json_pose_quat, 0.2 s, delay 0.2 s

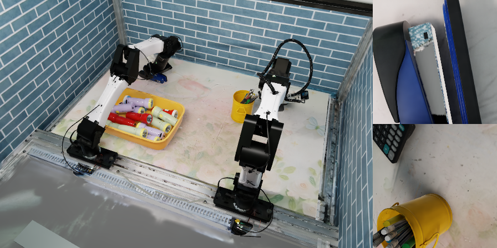R 328 -303 214, 61 1 -79, -75 -33 -58, 40. L 534 288 35, 20 45 -87, 89 -46 -4, 88. Camera -590 -328 992, 65 26 -72, 37 -93 0
{"right": {"position": [0.328, -0.303, 0.214], "rotation": [0.188, -0.773, 0.547, -0.260], "gripper": 0.040}, "left": {"position": [0.534, 0.288, 0.035], "rotation": [0.146, -0.829, -0.500, -0.206], "gripper": 0.088}}

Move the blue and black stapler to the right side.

{"right": {"position": [0.328, -0.303, 0.212], "rotation": [0.184, -0.775, 0.547, -0.257]}, "left": {"position": [0.540, 0.291, 0.022], "rotation": [0.136, -0.826, -0.503, -0.214], "gripper": 0.089}}
